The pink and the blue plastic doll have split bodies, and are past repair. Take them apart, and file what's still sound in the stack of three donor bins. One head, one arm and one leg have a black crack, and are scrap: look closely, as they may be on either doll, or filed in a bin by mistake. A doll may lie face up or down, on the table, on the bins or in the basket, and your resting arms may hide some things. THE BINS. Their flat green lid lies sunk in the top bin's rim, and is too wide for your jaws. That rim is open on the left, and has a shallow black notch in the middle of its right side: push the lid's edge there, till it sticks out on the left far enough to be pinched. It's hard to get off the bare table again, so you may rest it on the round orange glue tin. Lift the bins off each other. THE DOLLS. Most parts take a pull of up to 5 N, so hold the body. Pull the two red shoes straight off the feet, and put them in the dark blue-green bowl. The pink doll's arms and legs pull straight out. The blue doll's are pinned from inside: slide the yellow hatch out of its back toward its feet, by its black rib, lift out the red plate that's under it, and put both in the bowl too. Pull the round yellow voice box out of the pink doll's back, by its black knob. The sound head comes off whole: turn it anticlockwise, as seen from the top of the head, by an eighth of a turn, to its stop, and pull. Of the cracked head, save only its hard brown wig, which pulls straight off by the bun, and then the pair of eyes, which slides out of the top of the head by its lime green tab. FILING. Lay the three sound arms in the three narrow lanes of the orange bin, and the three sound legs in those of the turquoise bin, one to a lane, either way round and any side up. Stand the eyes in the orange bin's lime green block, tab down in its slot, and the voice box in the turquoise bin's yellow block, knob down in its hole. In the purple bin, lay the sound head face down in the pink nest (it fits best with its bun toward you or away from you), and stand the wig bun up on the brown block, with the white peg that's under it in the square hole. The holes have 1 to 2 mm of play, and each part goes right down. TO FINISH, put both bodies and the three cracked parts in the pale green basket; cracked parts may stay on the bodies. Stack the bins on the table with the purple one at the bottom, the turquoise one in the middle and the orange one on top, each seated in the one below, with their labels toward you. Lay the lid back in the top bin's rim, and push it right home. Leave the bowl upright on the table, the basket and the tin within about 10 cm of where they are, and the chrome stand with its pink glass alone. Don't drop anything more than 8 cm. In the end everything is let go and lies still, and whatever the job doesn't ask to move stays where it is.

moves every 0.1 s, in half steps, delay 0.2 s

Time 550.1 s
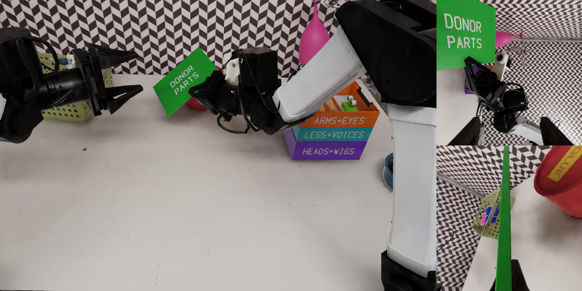C541 R489594401426523563549583527004 L465574381584502554500400502060

R545416444485538555497
R533416439483540559497
R523420441485538559497
R519426445485536557497
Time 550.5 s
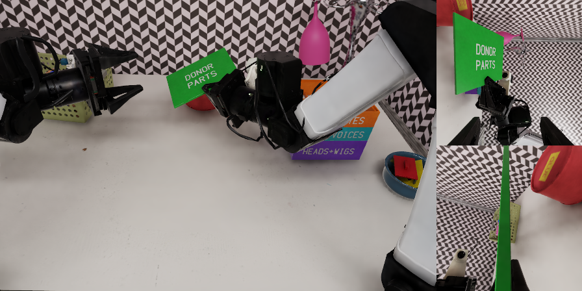C541 R495586391433515573533594511004 L465574381584502554500400502060

R514436457488532549497
R512444464488528542497
R513456477493522532497
R515468485495516522497
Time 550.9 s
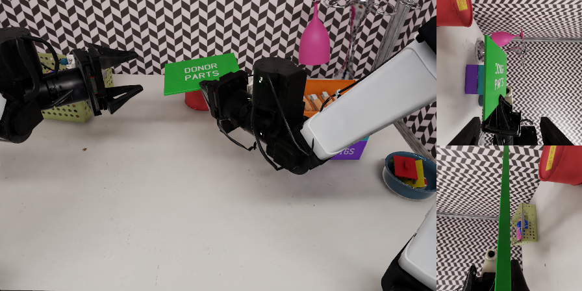C541 R493578382441506580511599501004 L465574381584502554500400502060

R518478493497512514497
R516482495500508508497
R514482493502506504497
R510482492502504504497
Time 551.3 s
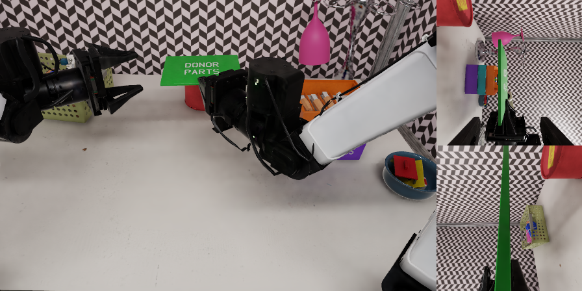C541 R494576381445504583503600497004 L465574381584502554500400502060

R510482490
R510482490
R508486492
R504494496
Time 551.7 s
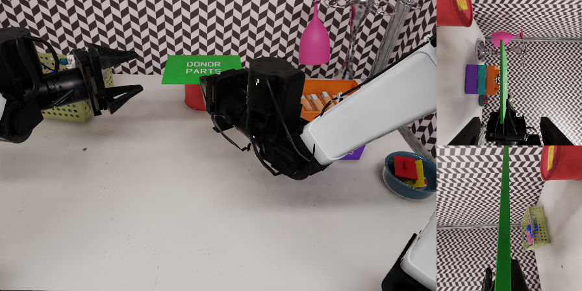C541 R494575381446503584501600498004 L465574381584502554500400502060

R500504498
R500508500
R500506500
R500506500
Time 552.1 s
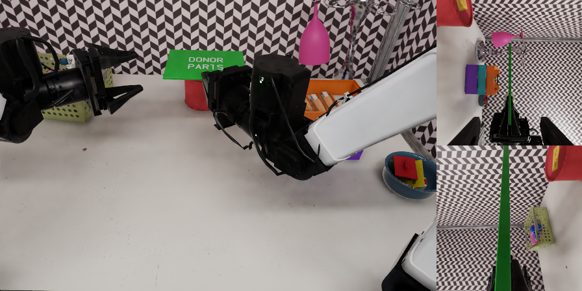C541 R495573380446501584500600499004 L465574381584502554500400502060

R500504500
R500504500
hold
hold
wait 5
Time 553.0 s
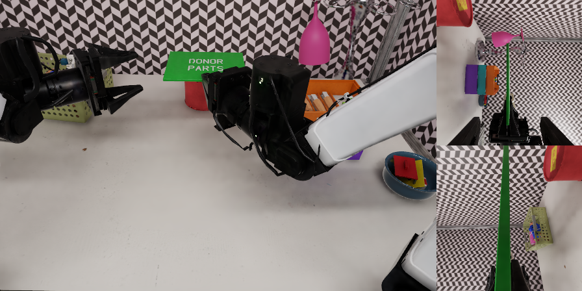C541 R495574380446502584501600498004 L465574381584502554500400502060

L504500504
L508500508
L517502515
L525498523
L533496524
L535494526502502500500
L531494523
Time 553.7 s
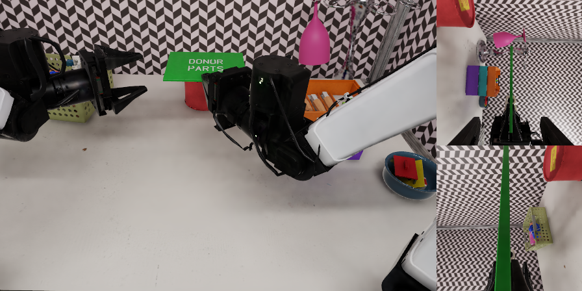C541 R495574380446502584501600498004 L468575384584503553501400504060

L531494525
L529498521
L529500519
L527500519
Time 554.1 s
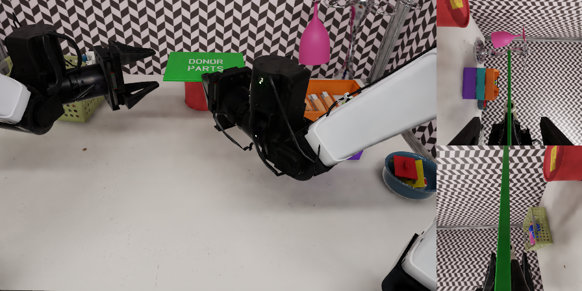C541 R495574380446502584501600498004 L473574388585502553500400503060

L525500517
L525500517500500500500
L525502515
L521504513
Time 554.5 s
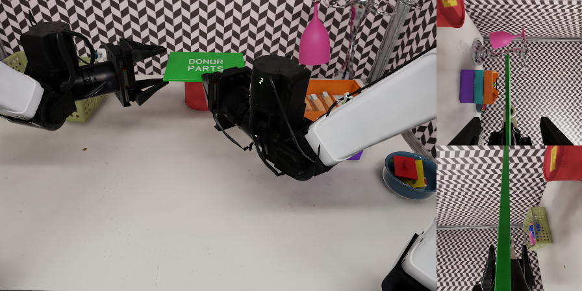C541 R495574380446502584501600498004 L477574390585501553500400502060

L516502509
L510500504
L506500504
L506500502
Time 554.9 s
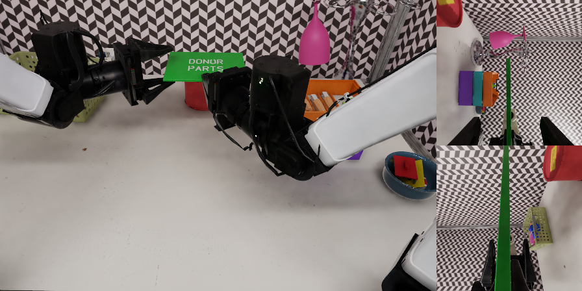C541 R495574380446502584501600498004 L479574392585501552500400502060

L506500502
L506502502
L506504500
L502506500
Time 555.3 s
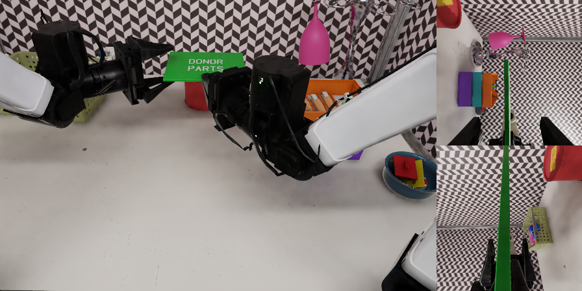C541 R495574380446502584501600498004 L480574392585501553500400501060

L500506500
hold
hold
hold
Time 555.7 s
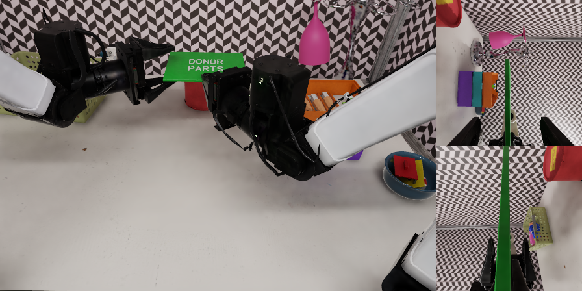C541 R495574380446502584501600498004 L480574392585502552500400502060

hold
L500500500500502500460
L500500500500502500460
L500500500500502500460
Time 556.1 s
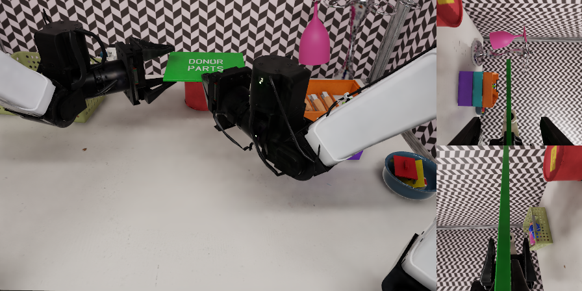C541 R495574380446502584501600498004 L480575392585502552501400502041

L498498500500500500480
L498498500500500500495
hold
hold
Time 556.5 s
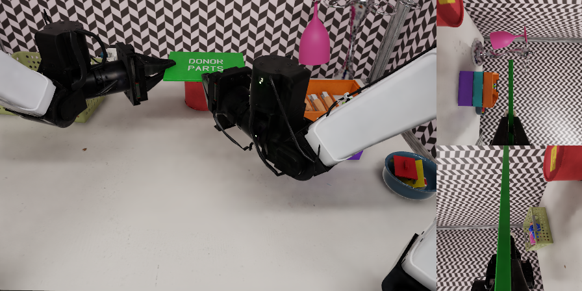C541 R495574380446502584500600498004 L480575392585502552500400503004

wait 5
R500500500502500498540
R500500500502500498540
R500500500500500500540
R500500500500500502518 L500492500
R500500500500500502510 L500492500
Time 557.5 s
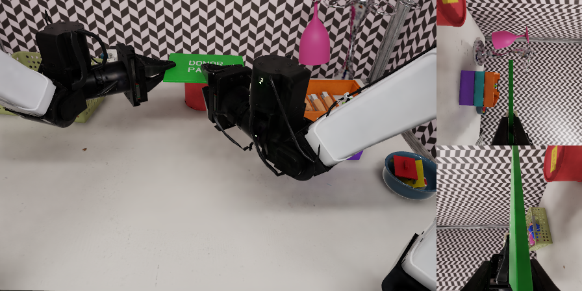C541 R495574380446502584502600499049 L480576392585503552501400504004

L500490500
L500492500
L500492500
L500492500
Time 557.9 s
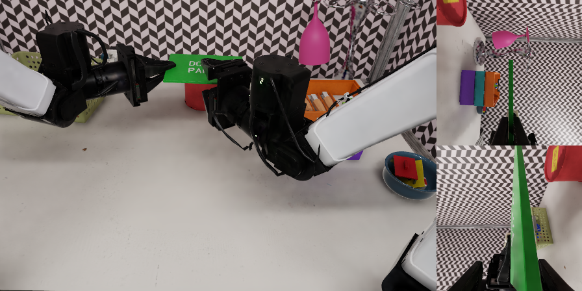C541 R495573380446501584501600499059 L480576392585503552501400504004

R500504500 L500492500
R500504502 L500492500
R500504500 L500492500
R500506500 L500494500
R500506500 L500494500
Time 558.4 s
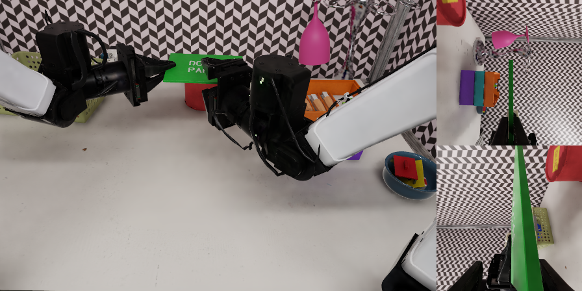C541 R495573380446501584501600499059 L480575392585503552501400504004

R500504500 L500496500
R500504500
R498504500
R500504502
R500504500
R500504500
R498504500
R500504502
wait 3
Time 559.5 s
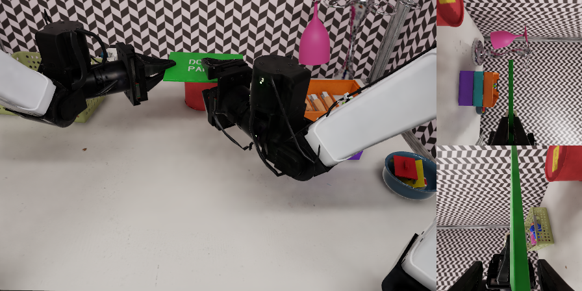C541 R495573380446501584500600499059 L480575392585502552501400503004

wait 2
R504502494 L504498502
R509502488500502498500 L506500506500496500497
R519502473 L520498509
R526494461 L534500510498492502497
R530486451502500500500 L556500509496494502497
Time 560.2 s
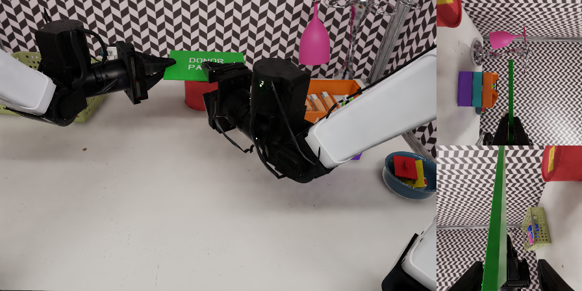C541 R496576379446504584502600497059 L481574392585501553500400502004

R528484449502498500500 L568508511494492502497
R530490459498496496500 L577520516492492504497
R532498467494496492500 L583536520490490506497
R539500480491492486500 L585552522486490505497
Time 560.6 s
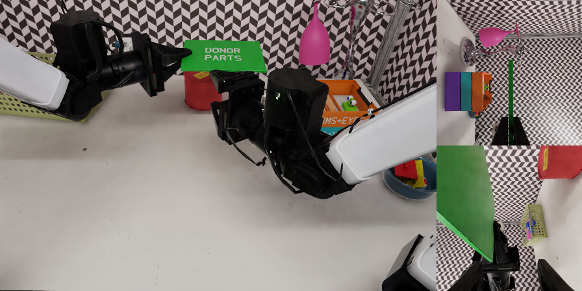C541 R500575371445503583502600497059 L492567392585497552498400497004

R545504484489488479500 L585556520486490507497
R562502493487484471493 L585558520488490507497
R570502493488482463493 L585556520488490507497
R572500493486478455487 L585562520490492508497
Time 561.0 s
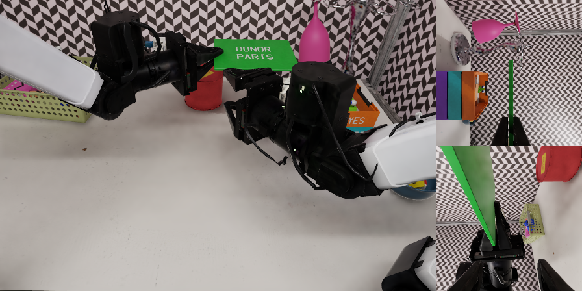C541 R508572370444508582506600495056 L507568393585497553498400498004

R568490495486474449491 L585568520490492508497
R564486497484470445487 L585574518490492508497
R566492493483468441491 L585578516490492510497
R565504489481466435486 L579580514490494510497
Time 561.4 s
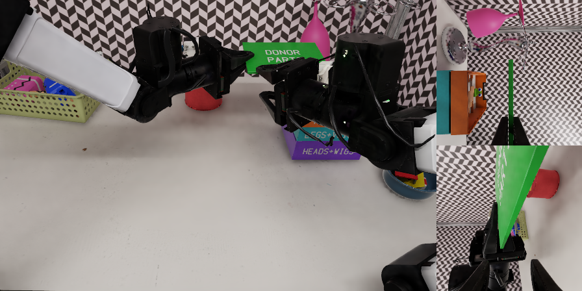C541 R523569373445523580526596490040 L521571394585497553498400498004

R563510485479466433491 L576580511490494510497
R561516487475464429487 L562580511492494510497
R563518487475464427491 L552580510492496510497
R567516489475464423487 L536574508492496510497
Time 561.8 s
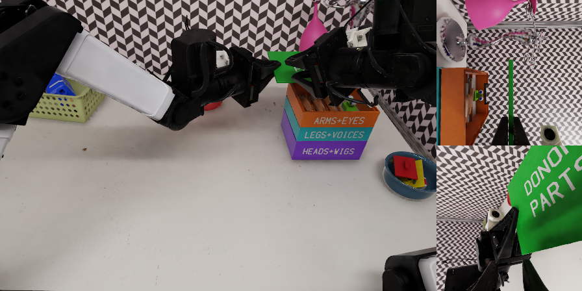C541 R536566377448546572555583486023 L534576395584497554498400498004

R569516487474464419491 L526566507492496510497
R572514491474466415491 L514558505492496510497
R578512494474468411495 L510552504492496508497
R576512497474470413493 L508552502492498508497
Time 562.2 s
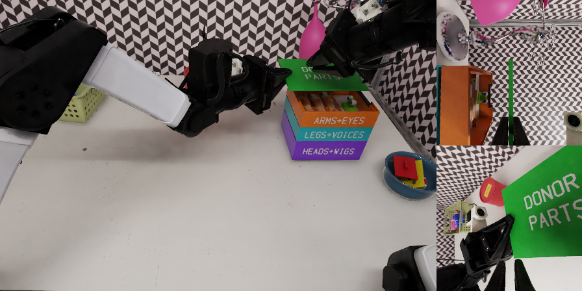C541 R545566381460570559582556489007 L539579395584498554498400499004

R572510499476470417500 L508552502492498508497
R558510497477474429500 L508552502492498508497
R546508494481478439500 L508552502492498508497
R531504487486482457500 L506550500492498508497
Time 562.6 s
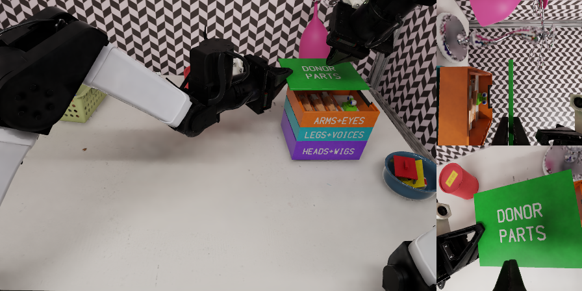C541 R555568386484586548598520496000 L539579396584498555498400499004

R523498487489486469500 L504534500494500506497
R517492487493492480500 L500514500
R511490488497494488500
R505490488496496492500 L498496500
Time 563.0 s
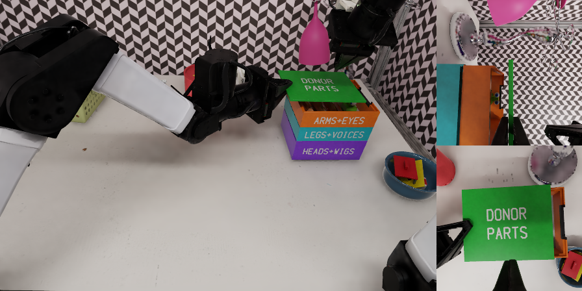C541 R558569386496591542600504502000 L540586396584503555502400502004

R505490488498496494500
R502490490498498494500
R502490492
R500492494
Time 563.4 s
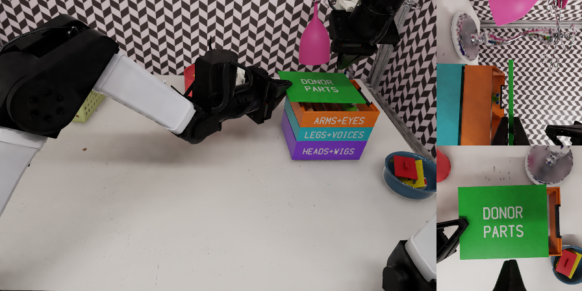C541 R559569385498591541600501504000 L540586396584503555502400502004

R500496496
hold
hold
hold
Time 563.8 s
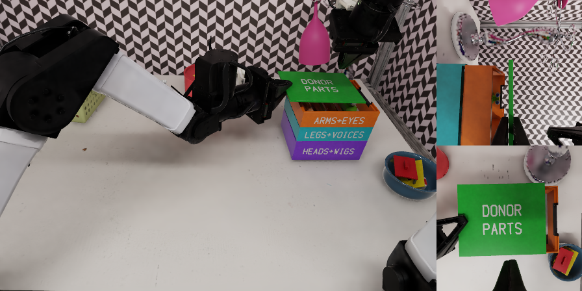C541 R559568384499591541600500504000 L540586396584503555502400503004

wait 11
L500502498
L500506498
L500510498
L500512498
L500514496
L502516496
L502516496
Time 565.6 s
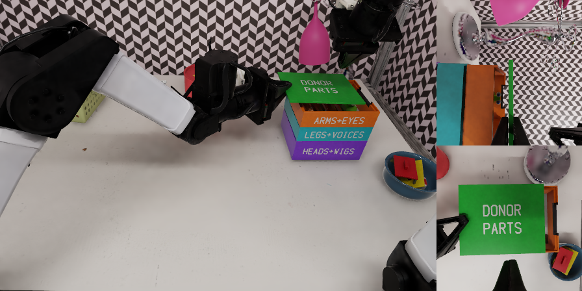C541 R559568384499591541600500504000 L540586396584504555502400503004

L504514496
L504514496
L504516496
L504516496
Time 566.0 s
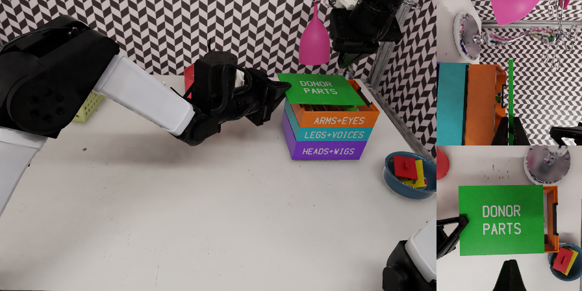C541 R559568384499591541600500504000 L539586395584503555502400503004

L504516498
L504516498
L504518498
L504518498
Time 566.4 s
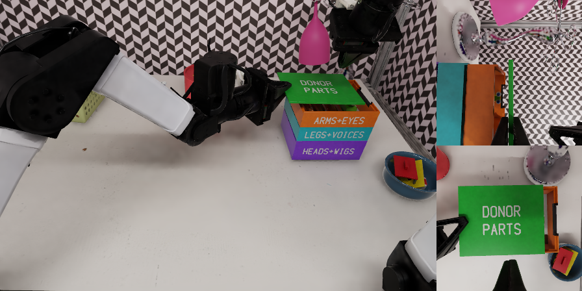C541 R559568384499591541600500504000 L539586395584502555501400502004

L504516498
L502510496
hold
hold
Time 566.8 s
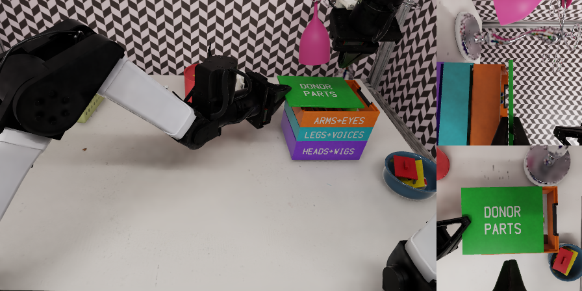C541 R559568384499591541600500504000 L540589395584503555502400503004

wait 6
L500502502
L500504502
L500508502
L500510502
L500512500
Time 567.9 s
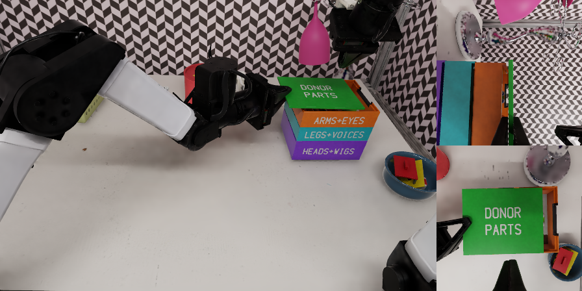C541 R559568384499591541600500504000 L540589395584503555502400502004

L500514500
L500512502
L500512502
L500510502
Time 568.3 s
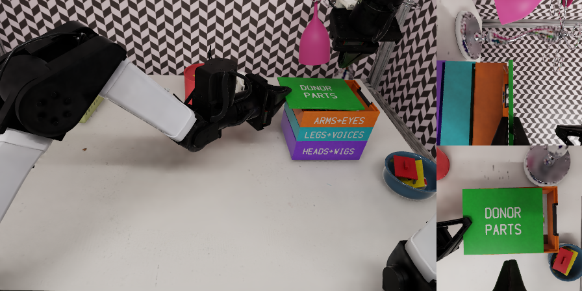C541 R559568384499591541600500504000 L540589395584502555501400502004

L500508500
L500508500
L500508500
L500508502
L500508500
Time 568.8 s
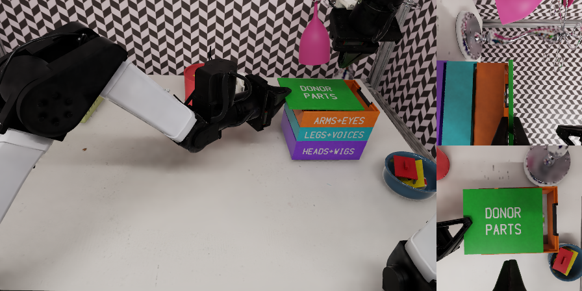C541 R559568384499591541600500504000 L540590395584502555501400502004

L500506500
L500506500
L500506500
L500506500
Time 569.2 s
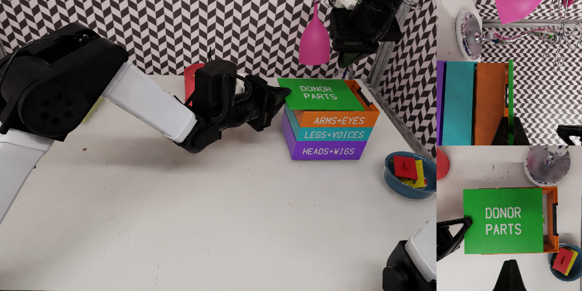C541 R559568384499591541600500504000 L540590395584502555501400502004

L500506500
L500506500
L500506500
L500506500
L500506500
L500504500
L500506500
L500506500
L500504500
L500504500
L500504500
L500504500
L500504500
L500504500
L500504500
L500504500
L500504500
L500504500500498502497
hold
L498504500
L498506500
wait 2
L498504500
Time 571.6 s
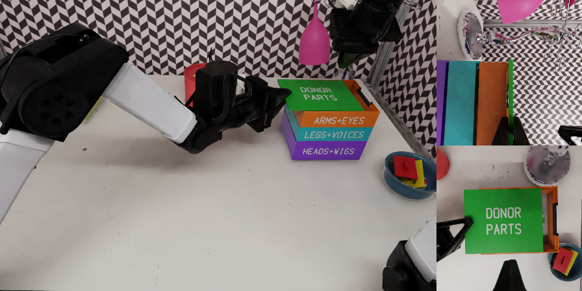C541 R559568384499591541600500504000 L540590395583502555501400502004

L498504500
L498504500500498500497
hold
L500504500
hold
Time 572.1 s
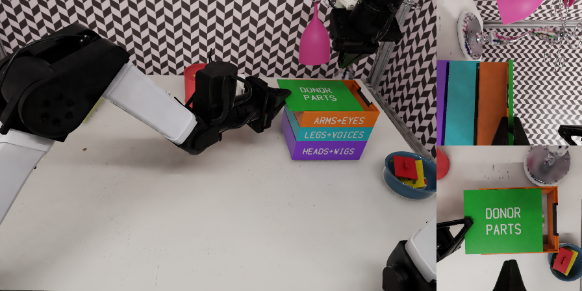C541 R559568384499591541600500504000 L540590395583502556501400502004

hold
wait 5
L500502502500498502540
L500502500500498502540
L500498500500500500540
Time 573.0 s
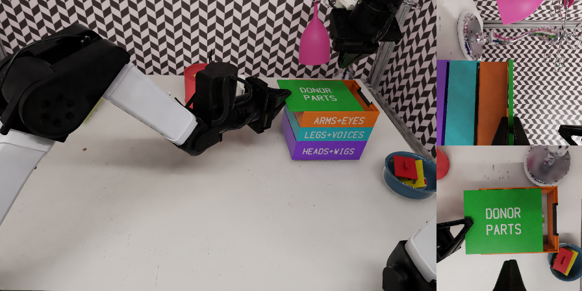C541 R559568384499591541600500504000 L540591395583503556502400502018

L504480496504502496533
L504472496506504494525
L504472496506504494509
L504472498506502494500
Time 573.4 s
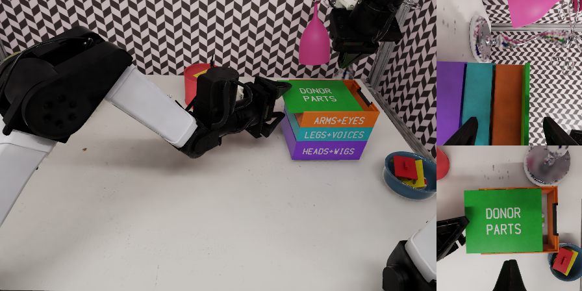C541 R559568384499591541600500504000 L539595395582506557505400505074

L504472498506502494500
L504474498504502494500
L504476498504502494500
L502478498504502496500
